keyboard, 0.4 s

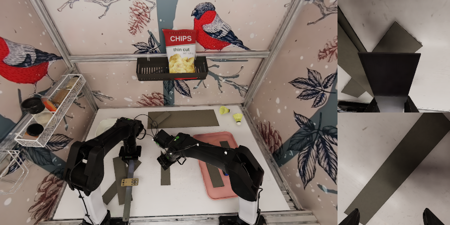R -6 734 336, -16 97 18, 76 1 65, 72. L -198 734 323, -6 96 -29, 99 8 6, 27. Camera 811, -1 73 68, 100 1 0

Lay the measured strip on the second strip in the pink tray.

R> a21 f10 w33 i1 e23 z9 L> w1 x14
